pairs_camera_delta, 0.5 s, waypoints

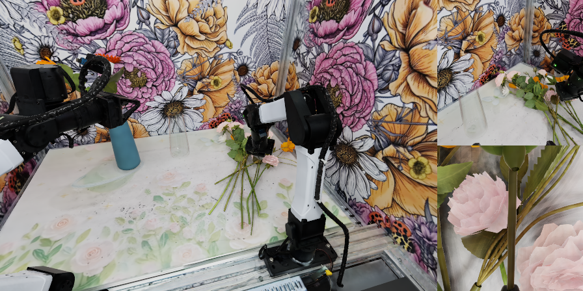R 171 46 925, 18 58 79, 93 16 -33, 3. L -226 -109 573, 54 -33 77, 84 31 -45, 45. Camera 633, 0 -82 -57

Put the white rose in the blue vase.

R: position x=+0 y=+0 z=+0 rotation rx=+0.0 ry=-0.1 rz=+0.0 grip=-3 | L: position x=+9 y=+10 z=-13 rotation rx=-0.4 ry=+1.6 rz=+1.2 grip=+1
